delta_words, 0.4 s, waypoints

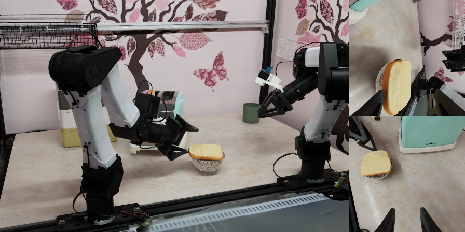R 279 321 1128, -77 62 16, 20 1 98, 37. L 45 383 1042, 76 36 54, 42 -91 0, 71. Camera 488, 0 28 96, 100 0 0

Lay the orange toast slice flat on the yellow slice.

R right 0 open 1 L left 44 up 20 away 5 cw 1 tipleft 3 open 1
